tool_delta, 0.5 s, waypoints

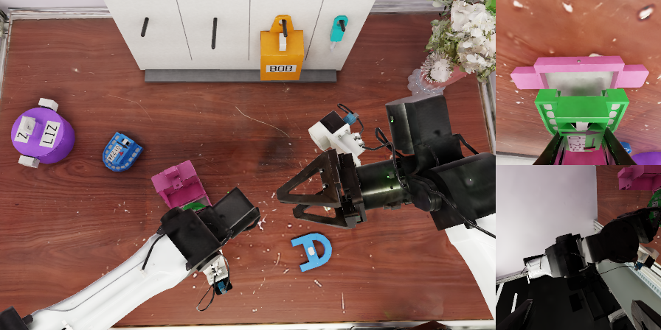R 68 546 85, -94 29 -16, 31 94 -13, 90. L -91 793 76, -13 96 25, -90 -1 -43, 34. Camera 859, 1 97 24, 100 -1 0

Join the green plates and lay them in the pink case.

R500500500500500500501 L502498509500500499466
